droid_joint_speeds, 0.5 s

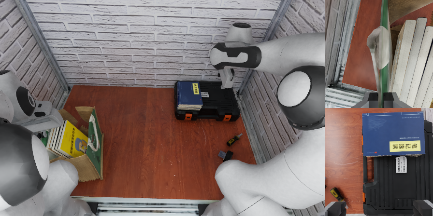R joints -61 17 60 -116 -17 123 -36, 575 -346 276, 0 0 -100, 100 -1 0, 75. L joints 44 -31 -18 -163 -9 121 63, 260 440 234, -19 -8 -98, 29 -96 2, 5. Camera -115 -40 891, 63 -1 -78, 1 -100 3

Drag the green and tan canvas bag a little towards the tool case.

[0.00, 0.00, 0.00, 0.00, 0.00, 0.00, 0.00, 0.01, -0.05, -0.06, 0.06, 0.04, 0.02, -0.08, -0.02, 1.00]
